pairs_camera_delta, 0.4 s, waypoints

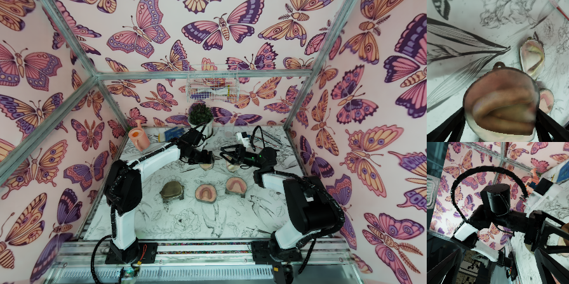R 44 45 672, -97 -24 7, -1 31 95, 95. L -41 104 822, 45 38 81, 89 -11 -45, 88. Camera 798, -1 -64 -77

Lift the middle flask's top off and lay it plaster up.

R: position x=+10 y=+23 z=+0 rotation rx=-7.2 ry=+0.9 rz=-0.8 | L: position x=+5 y=+17 z=+27 rotation rx=+1.6 ry=-14.7 rz=+12.8 grip=-28
